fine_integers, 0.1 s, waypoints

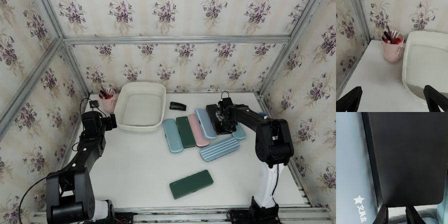R 419 -239 23, 20 1 -98, 10 -100 1, 23. L 418 370 178, 90 15 -40, 17 -99 0, 88. Camera -147 67 878, 64 -2 -77, -2 -100 1
41914,-23927,2322,-31192,-1507,-3160,2293,41782,36997,17752,-25472,-2180,-16637,8780

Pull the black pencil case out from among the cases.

43345,-24437,2260,-31049,-1773,-2843,2805,41791,36985,17803,-25481,-1962,-16627,8780
